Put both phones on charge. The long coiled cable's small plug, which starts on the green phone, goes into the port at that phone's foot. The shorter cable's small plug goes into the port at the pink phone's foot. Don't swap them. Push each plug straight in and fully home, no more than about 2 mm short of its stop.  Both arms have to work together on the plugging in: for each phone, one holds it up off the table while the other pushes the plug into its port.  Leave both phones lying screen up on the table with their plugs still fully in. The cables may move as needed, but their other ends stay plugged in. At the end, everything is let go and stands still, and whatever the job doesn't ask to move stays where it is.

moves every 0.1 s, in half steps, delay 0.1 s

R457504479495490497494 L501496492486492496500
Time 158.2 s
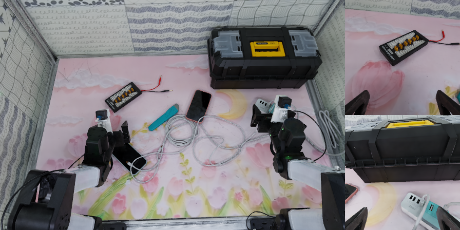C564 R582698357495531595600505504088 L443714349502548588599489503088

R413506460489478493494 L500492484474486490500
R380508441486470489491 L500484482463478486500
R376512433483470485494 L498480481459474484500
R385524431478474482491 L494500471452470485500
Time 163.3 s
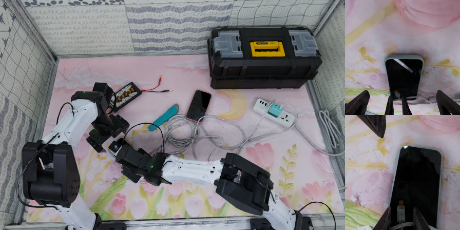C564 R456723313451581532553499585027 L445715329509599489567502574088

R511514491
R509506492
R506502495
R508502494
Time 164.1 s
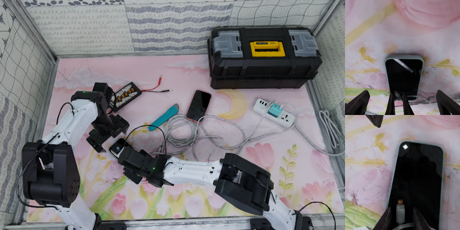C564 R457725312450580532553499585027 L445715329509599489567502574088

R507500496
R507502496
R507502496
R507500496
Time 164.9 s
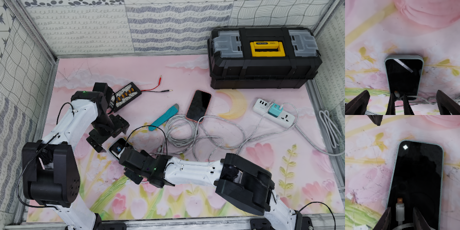C564 R458725312450580532553499585027 L445715329509599489567502574088

hold
hold
hold
R502502499500500500474
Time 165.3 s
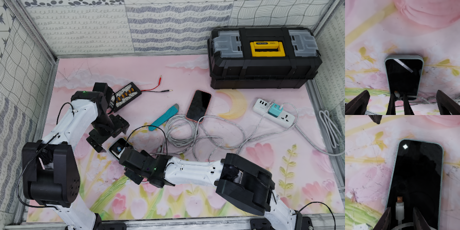C564 R458725312450580532553499585027 L445715329509599489567502574088

R500500500500500500474
R501500504503500500491
R501500504503500500492
R500500503503500500492
hold
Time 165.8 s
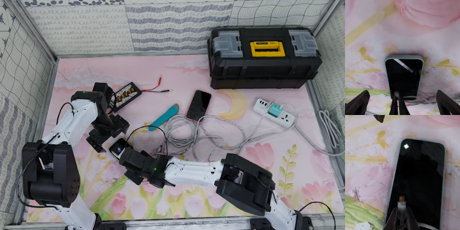C564 R458725311450581531552500585009 L445715329509599489567502574088

R503490500
R506480498
R518476490502506499492
R526474484499508498492
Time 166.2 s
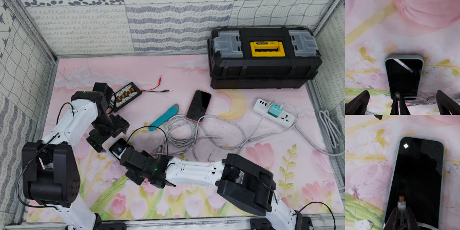C564 R459725311451581531553499585010 L445715329509599489567502574088

R531476478499514498492 L511510491494500492500
R531478472498516501492 L522520482489500486500
R526480471498518504492 L528526477486498483500
R519480476498516507492 L528526472485500481500
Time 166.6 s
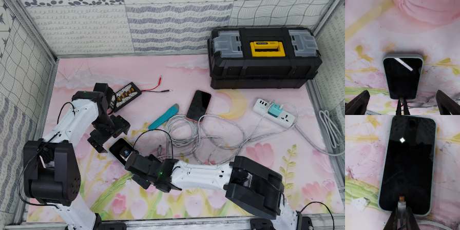C564 R468725307458585532557497582010 L447716329512598487567502574088

R510480484498516507492 L526526471486500483500
R498480491499512508492 L518520475488500489500
R491474492500510510492 L515518477490500490500
R489472493502508512492 L515516477491500492500
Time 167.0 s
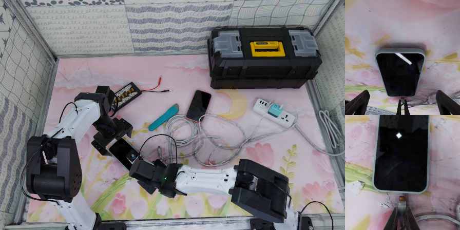C564 R473727304463587533562497578010 L450719327519597482566501575088

R490472490502508512492 L514518476490502490500
R490472490502508512492 L515518475490502490500
R490472490502508512492 L515518475490502490500
R491474492502508512492 L515518475490502490500
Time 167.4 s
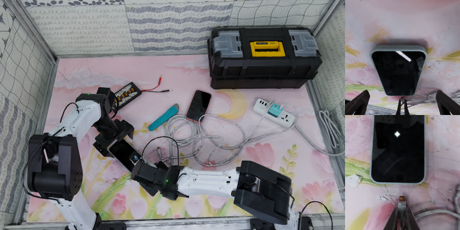C564 R475727303465587534565497576010 L452720325523595480566500575088

R486472496502506512492 L511514478492502494500
R480472498503504513492 L508512481493502495500
R474472500503502513492 L506508482495502497500
R474472500503502513492 L505508483495502497500
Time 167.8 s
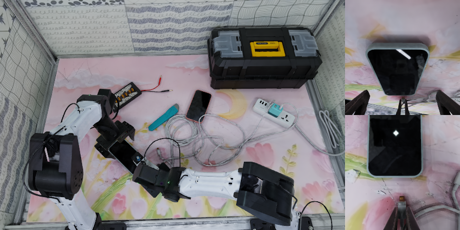C564 R477727302466588534566497575010 L453721325525594478566500575088

R472472500503500513492 L503508482494502499500
R472472500503500513492 L503508482494502499500
R473474501503500513492 L503506485
R475476505504500512492 L501502492
